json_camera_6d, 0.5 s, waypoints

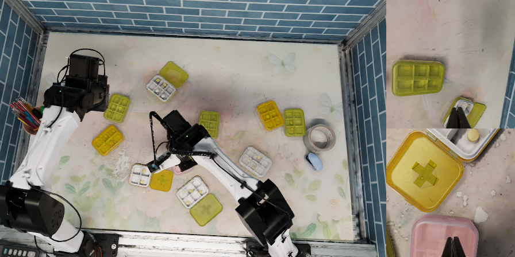R -54 105 912, -29 38 88, -47 -86 21, 1. L -280 -119 855, -5 -22 97, 12 -97 -22, 1. Camera 948, 0 -23 -97
{"right": {"position": [-0.054, 0.105, 0.912], "rotation": [-0.833, 0.351, -0.428, -0.469, -0.858, 0.210], "gripper": 0.001}, "left": {"position": [-0.280, -0.119, 0.855], "rotation": [-0.992, -0.107, -0.071, 0.120, -0.969, -0.218], "gripper": 0.001}}

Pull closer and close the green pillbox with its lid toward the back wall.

{"right": {"position": [-0.050, 0.108, 0.866], "rotation": [-0.897, 0.222, -0.382, -0.315, -0.928, 0.198], "gripper": 0.026}, "left": {"position": [-0.270, -0.126, 0.858], "rotation": [-0.565, -0.790, -0.237, 0.823, -0.559, -0.099], "gripper": 0.026}}
